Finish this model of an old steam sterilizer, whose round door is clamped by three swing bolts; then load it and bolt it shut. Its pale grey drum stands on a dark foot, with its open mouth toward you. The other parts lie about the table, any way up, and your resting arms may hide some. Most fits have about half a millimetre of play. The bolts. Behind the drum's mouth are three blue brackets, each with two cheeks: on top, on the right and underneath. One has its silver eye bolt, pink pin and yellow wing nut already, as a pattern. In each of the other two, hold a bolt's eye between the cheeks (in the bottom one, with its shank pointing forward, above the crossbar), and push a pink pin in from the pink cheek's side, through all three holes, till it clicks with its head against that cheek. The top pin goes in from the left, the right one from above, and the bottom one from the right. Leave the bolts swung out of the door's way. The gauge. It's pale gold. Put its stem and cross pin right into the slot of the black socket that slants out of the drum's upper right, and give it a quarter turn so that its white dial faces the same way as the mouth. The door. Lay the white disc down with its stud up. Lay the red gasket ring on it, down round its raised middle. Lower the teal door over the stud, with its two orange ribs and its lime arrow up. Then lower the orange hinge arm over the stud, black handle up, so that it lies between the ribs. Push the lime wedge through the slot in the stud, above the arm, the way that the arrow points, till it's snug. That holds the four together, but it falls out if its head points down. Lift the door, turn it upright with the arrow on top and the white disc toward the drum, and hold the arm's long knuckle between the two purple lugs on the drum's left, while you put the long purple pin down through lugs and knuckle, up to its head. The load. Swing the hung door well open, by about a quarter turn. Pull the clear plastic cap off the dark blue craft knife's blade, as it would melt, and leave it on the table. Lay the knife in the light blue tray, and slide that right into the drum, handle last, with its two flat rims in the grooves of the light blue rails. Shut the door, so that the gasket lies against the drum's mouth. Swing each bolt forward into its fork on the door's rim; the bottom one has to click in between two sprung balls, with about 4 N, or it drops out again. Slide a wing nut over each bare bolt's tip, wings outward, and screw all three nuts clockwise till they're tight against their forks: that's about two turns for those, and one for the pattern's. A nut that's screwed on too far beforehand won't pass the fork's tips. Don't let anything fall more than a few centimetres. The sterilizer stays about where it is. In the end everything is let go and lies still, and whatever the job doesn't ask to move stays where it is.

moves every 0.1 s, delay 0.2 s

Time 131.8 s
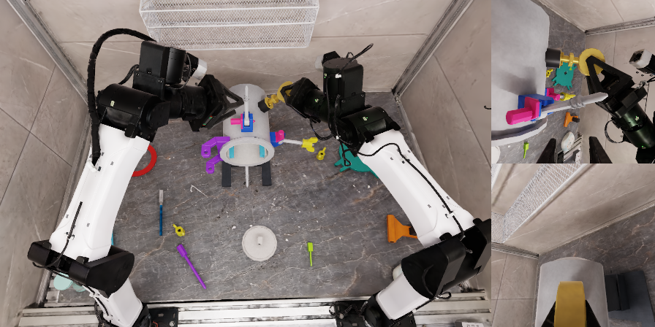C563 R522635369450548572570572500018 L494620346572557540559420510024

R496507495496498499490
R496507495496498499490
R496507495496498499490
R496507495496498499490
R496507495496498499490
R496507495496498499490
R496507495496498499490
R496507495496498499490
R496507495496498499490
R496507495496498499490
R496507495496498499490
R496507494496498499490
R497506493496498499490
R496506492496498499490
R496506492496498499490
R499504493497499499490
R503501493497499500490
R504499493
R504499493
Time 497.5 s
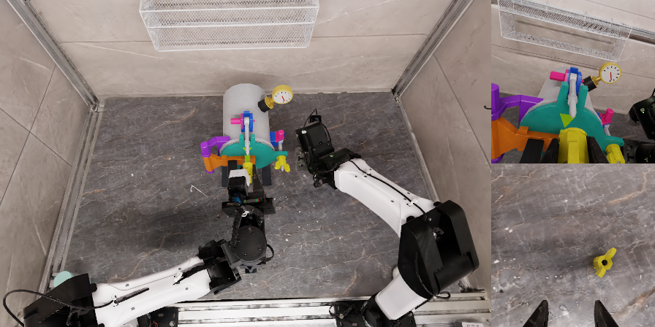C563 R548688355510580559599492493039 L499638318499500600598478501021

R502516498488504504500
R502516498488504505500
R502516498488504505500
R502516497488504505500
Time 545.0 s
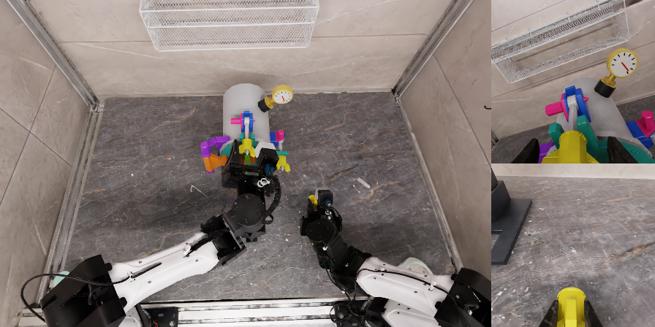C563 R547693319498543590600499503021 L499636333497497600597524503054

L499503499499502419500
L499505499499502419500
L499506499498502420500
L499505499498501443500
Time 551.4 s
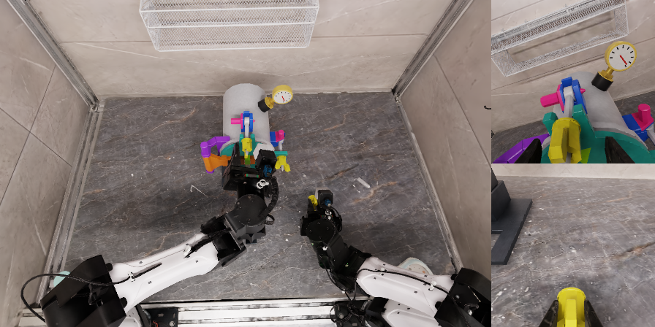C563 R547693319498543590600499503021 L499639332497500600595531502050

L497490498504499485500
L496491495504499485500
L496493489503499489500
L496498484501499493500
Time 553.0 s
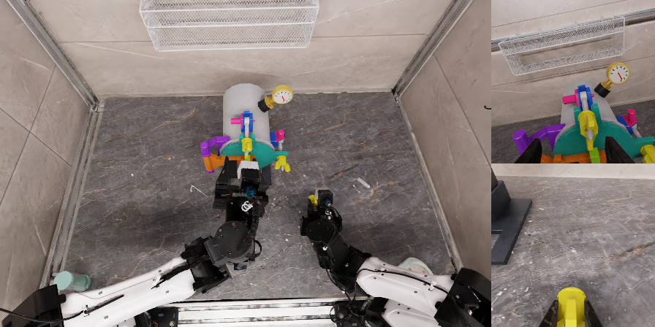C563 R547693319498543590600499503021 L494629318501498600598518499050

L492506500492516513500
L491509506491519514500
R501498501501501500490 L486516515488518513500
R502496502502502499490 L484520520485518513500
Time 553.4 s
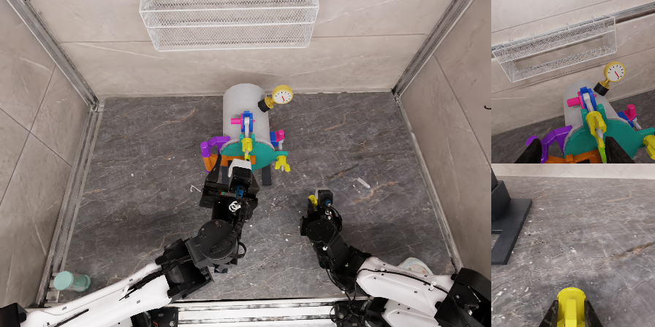C563 R547693319498543590600499503021 L490626318511502599596525489050

R498487505506502498490 L483521518485517510500
R493479509510503497490 L483516514485515506500
R481472511513502495490 L488512504487514503500
R472466512515502494490 L492508499489513501500
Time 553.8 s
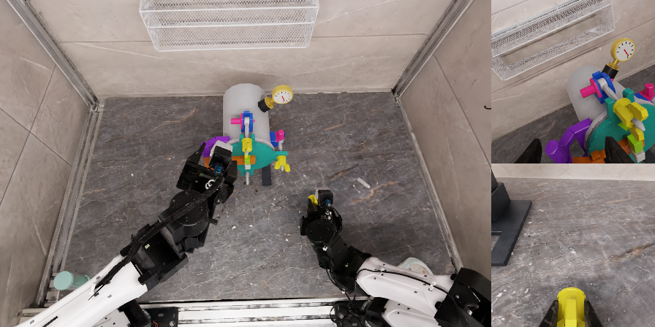C563 R546692319498541591600499503021 L481630326520516597591534476050

R473467511514501494490 L497505496492511500500
R473468507514502494490 L496504496493509499500
R472470504514503493490 L496502496493508498500
R470473502513503494490 L494499496494506498500
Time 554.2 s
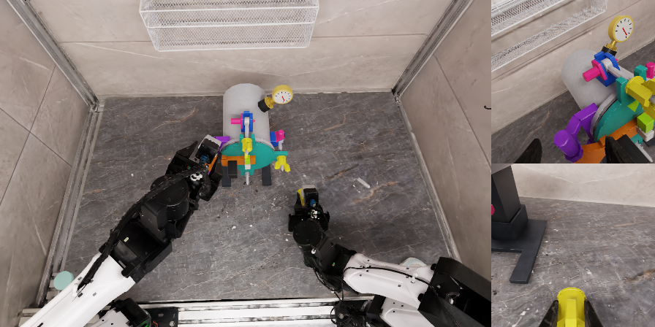C563 R537685321498530595600493505021 L477634327528527592587533464050

R468473499513503495490 L494497495495506497500
R468474496513504495490 L493497495495506497500
R470477494512504495490 L493497495495505497500
R469480490510504496490 L494497494495505497500
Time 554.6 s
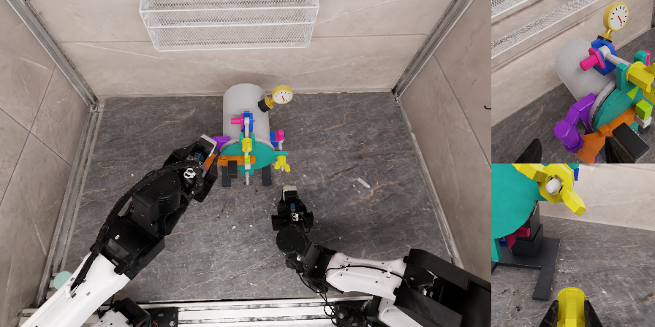C563 R525679321497518598599487505021 L475636327532533589585531458050

R470482487509504497490 L495496493495506497500
R468484485508504498490 L494496493495506496500
R467491484507502498490 L495496492494507495500
R466497485506501498490 L497496491494509494500
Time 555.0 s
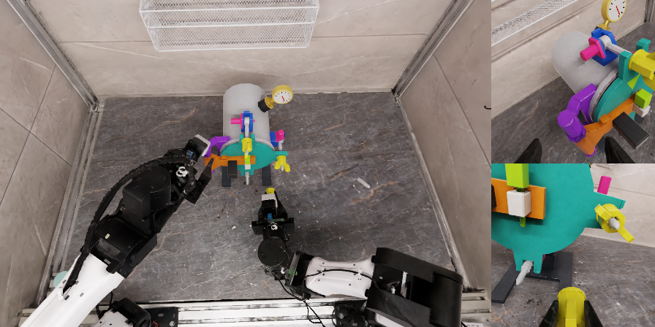C563 R513674317497509600598483504021 L472638326536538585584527453050

R471500487504500498490 L499496490495509494500
R479507498503500498490 L498504490492510493500
R486512509502501498490 L497511489490512492500
R494515514501502497490 L493517491489510492500
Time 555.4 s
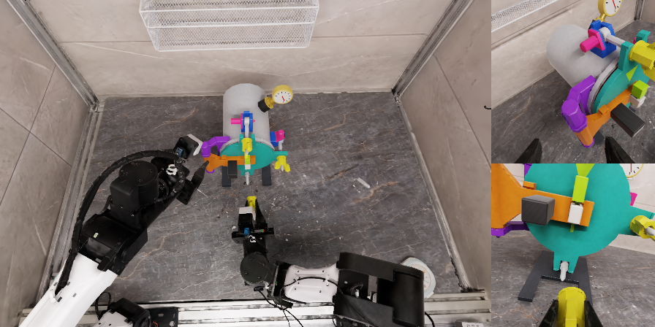C563 R501674311495503600598481506021 L470639325542542581582521447050

R498513514501502497490 L493519491489508493500
R501507513 L496522491490507494500
R499505510 L497522491491505496500
R498505509500499499490 L497519492492504496500
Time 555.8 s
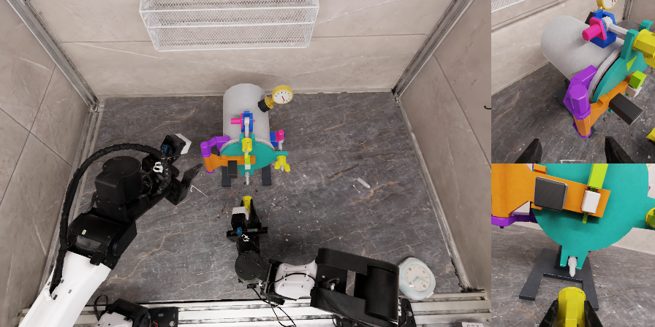C563 R499678314497502600598479503021 L466642325549545575580511441050

R497504507 L499515494494503497500
R497504506 L498513495494502497500
R497505506 L497514496495502498500
R497506506499499498490 L495515496494501498500
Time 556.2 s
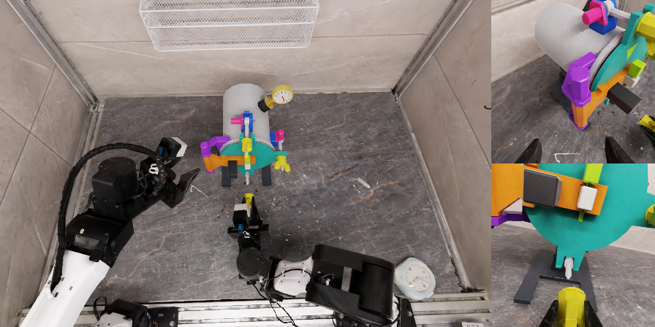C563 R500679316498502600598479502021 L464645324552547572579506439050

R497507506 L494516496494501498500
R497506506 L496514496494501498500
R497507505 L499512496495501498500
R497506504 L501511496496502499500
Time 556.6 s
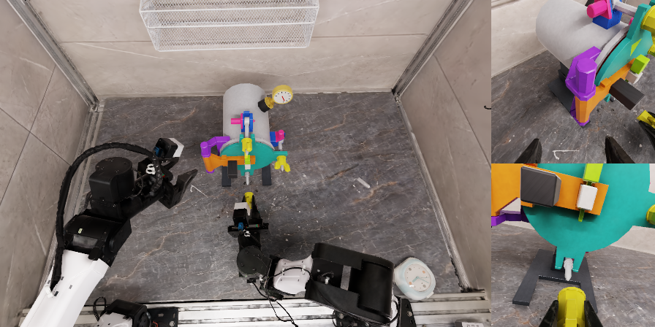C563 R500679317499502600598479502021 L463647324552548571579503439050

R497505503 L501511496496501499500
R497505503 L501511497496501499500
R497505503 L500510497496501499500
R497504503 L500508497497501499500
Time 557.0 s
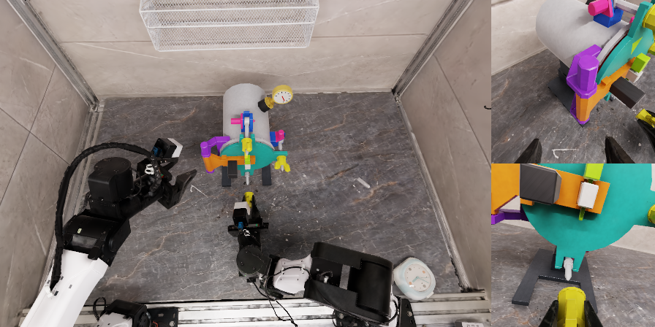C563 R500679317499502600598479502021 L462648324552548570579502439050

R498503502 L500505498
R499502501 L500503499
hold
hold
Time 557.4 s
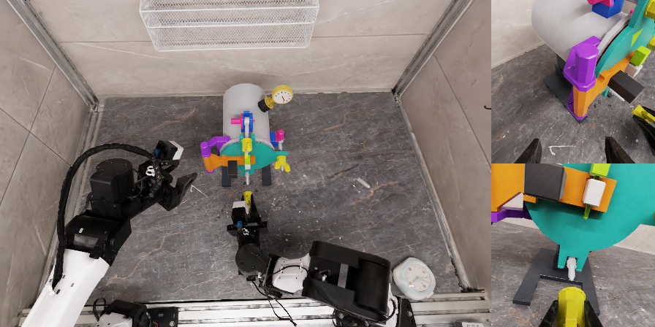C563 R499680318498502600597478503021 L463650323553550568579500438050

hold
hold
hold
R501500500500501479490
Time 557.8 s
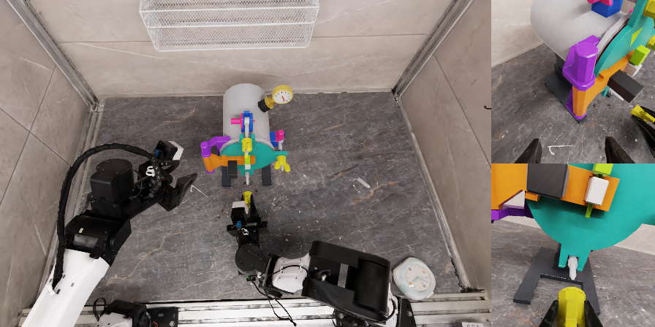C563 R499681318497503600597477503021 L463650323554550568579500438050

R500500500500500458490
R500500500500500440490
R500499500500499431490
R500498500500499428490
R500496500500499427490
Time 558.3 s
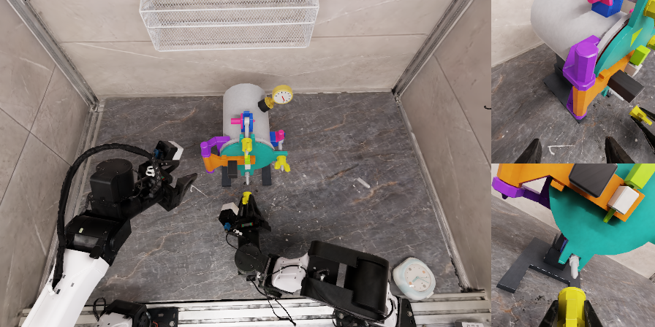C563 R499681318497503600582443504021 L463650323554550568579500438050

R500496500500499426490
R500496501501499425490
R500496501501499425490
R500496501501499425490
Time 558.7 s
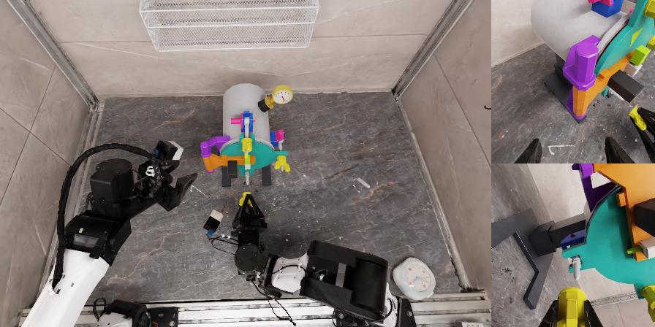C563 R499681318498503600525403503021 L463650323554550568579500438050

R501494504500499446490
R501493506500499467490
R501492507500500483490
R500491507501500491490
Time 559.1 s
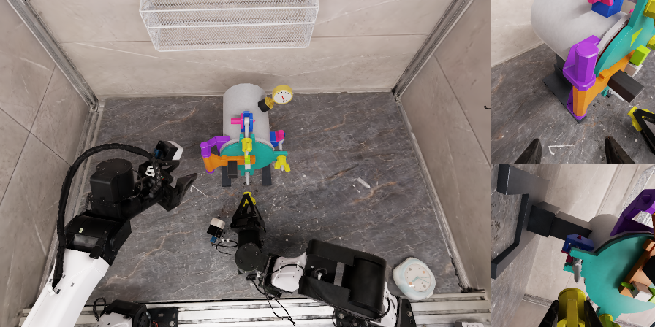C563 R500682318498503600462408502021 L463650323554550568579500438050

R499490507501499495490
R499490505
R500491504
R499490503
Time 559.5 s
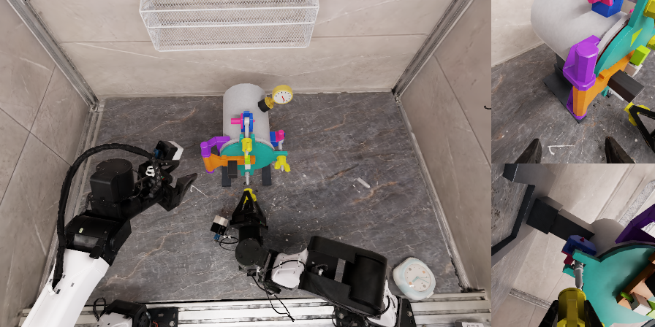C563 R500682321499503600452413502021 L463650323554550568579500438050

R499490502
R499490502
R499490501
R499490500
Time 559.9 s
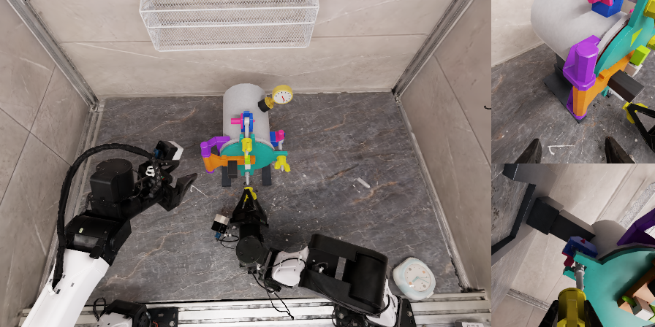C563 R500682322498503600450413502021 L463650323554550568579500438050

R499490500
R499490500
R499490500
R500491500
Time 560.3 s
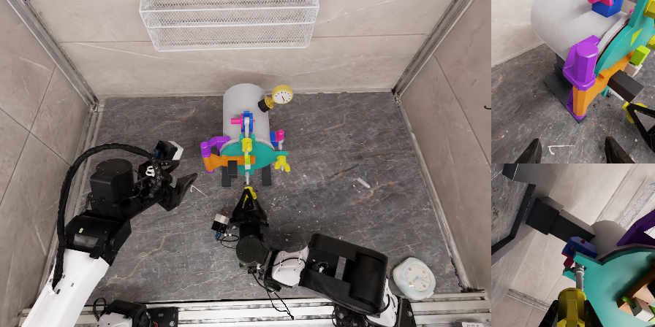C563 R500682322498503600450413502021 L463650323554550568579500438050

R500492500
R500495500
R500498500
hold
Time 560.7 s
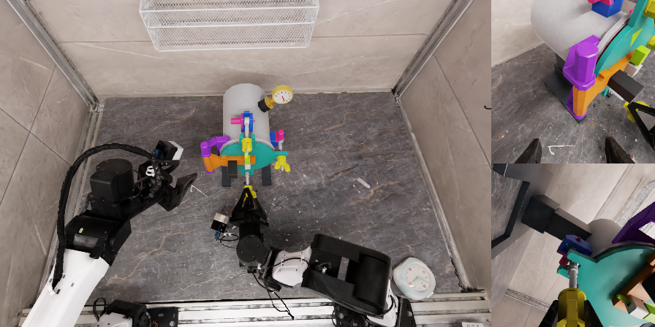C563 R500680322498503600450413501021 L463650323554550568579500438050

hold
R500500501
R500500503
R500500504
R500501505
R500502504
R500502504
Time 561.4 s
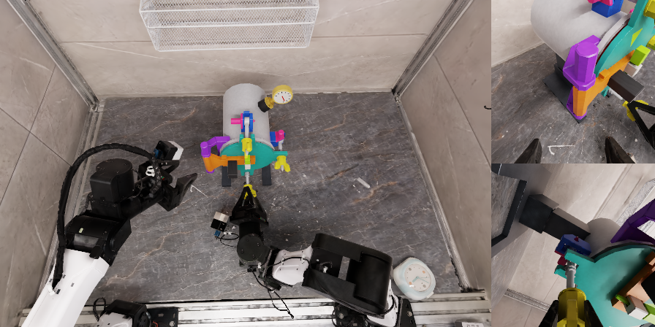C563 R500679323498502600451413501021 L463650323554550568579500438050

R500503504
R500503504
R499504504
R499504504
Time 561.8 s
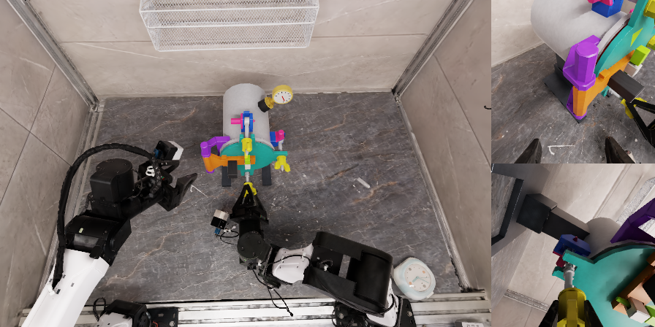C563 R500679324498502600452412501021 L463650323554550568579500438050

R499505505
R500505507
R500504509
R500504510
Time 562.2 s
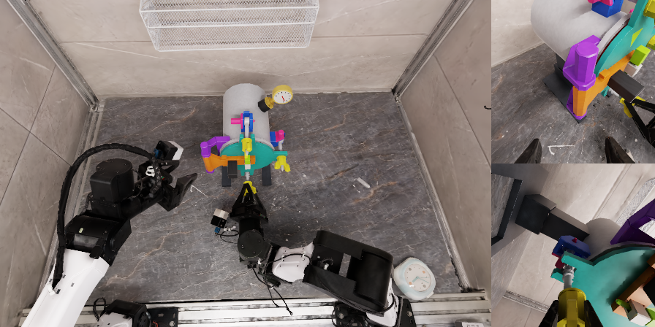C563 R500679325497502600451413501021 L463650323554550568579500438050

R500504511
R500503512
R499503511
R499503510
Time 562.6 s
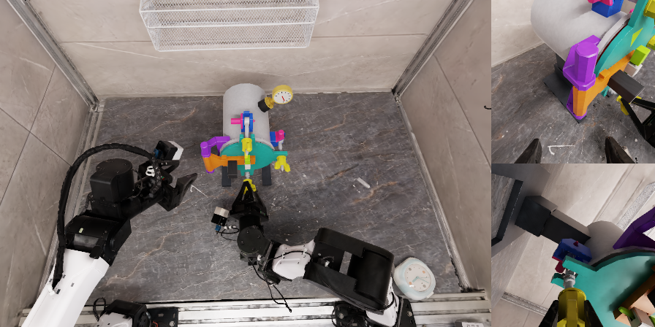C563 R500679327497503600450413501021 L463650323554550568579500438050

R499503509
R499503510
R500503509
R500502508
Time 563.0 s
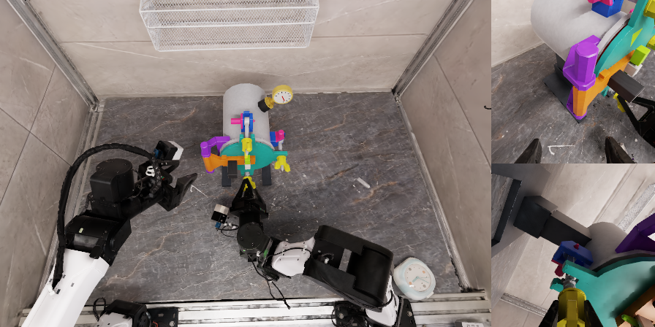C563 R500679329497503600450414501021 L463650323554550568579500438050

R500502506
R500502506
R500501506
R500501506
R501501506
